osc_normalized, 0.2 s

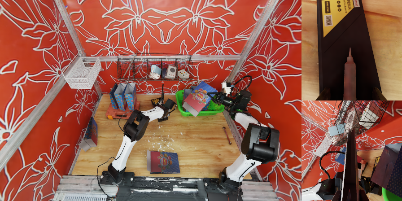R 457 -254 289, 53 85 -1, 48 -32 -82, 24. L 488 48 42, 63 11 -77, 18 -98 0, 51. Camera -151 72 881, 67 6 -74, 7 -100 -2

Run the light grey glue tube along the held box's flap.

[0.000, 0.000, 0.000, 0.000, 0.000, 0.000, 0.58, 0.003, 0.000, 0.001, 0.000, 0.000, 0.000, -0.06]
